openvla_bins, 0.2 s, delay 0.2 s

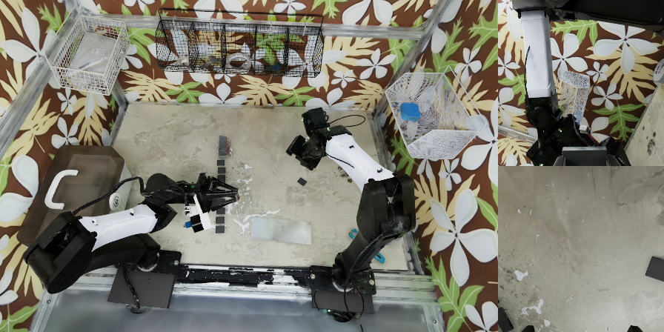R 164 -29 947, -24 20 95, 81 58 9, 54. L -40 74 720, 98 -1 -18, 12 74 66, 22. Camera 926, 2 -52 -85

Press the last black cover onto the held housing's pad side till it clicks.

128 133 135 123 130 127 150 128 128 128 128 128 128 23
